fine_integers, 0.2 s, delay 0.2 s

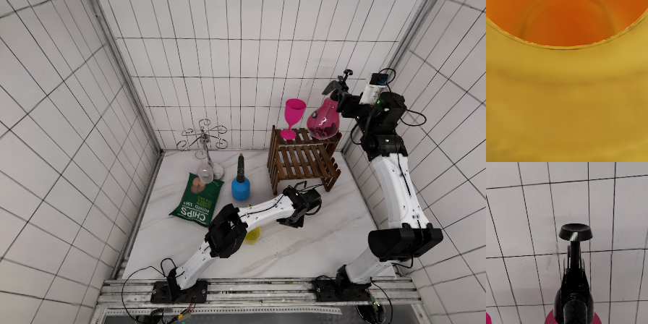R 502 -307 533, 100 -1 3, 0 -100 -7, 75. L 243 -124 90, 20 -9 -98, -27 -96 4, 25. Camera -117 84 894, 65 -2 -76, -1 -100 2
50232,-30682,53264,-21465,855,-22234,7468,24271,-12449,9014,30303,-4137,3230,2495

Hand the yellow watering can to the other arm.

50231,-30677,53251,-21485,854,-22214,7436,24483,-12038,8404,30588,-3910,3474,0
